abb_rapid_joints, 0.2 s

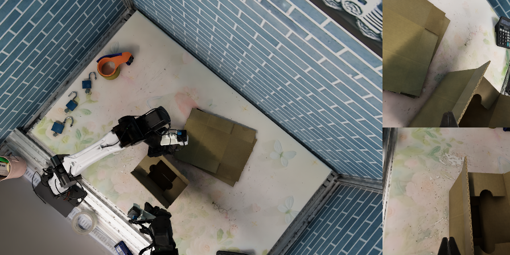R joints 45 71 60 -38 -21 -38, 198 -25 207, 18 69 -70, 98 -7 18, 0. L joints -21 123 123 -71 40 17, 400 28 210, -1 -69 -72, -72 -50 48, 0. Camera 445 -27 1355, 6 5 -100, 62 -79 0
T_ROB_R: MoveAbsJ [45.2,70.9,60.1,-38.0,-21.3,-37.8], vmax, fine, tool0;
T_ROB_R: g_MoveTo 0.0;
T_ROB_L: MoveAbsJ [-21.4,123.0,122.9,-70.8,40.3,17.3], vmax, fine, tool0;
T_ROB_L: g_MoveTo 0.0;

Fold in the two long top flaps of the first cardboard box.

T_ROB_R: MoveAbsJ [45.5,71.2,57.1,-33.6,-21.0,-37.8], vmax, fine, tool0;
T_ROB_L: MoveAbsJ [-21.3,119.4,114.9,-62.5,40.5,17.2], vmax, fine, tool0;
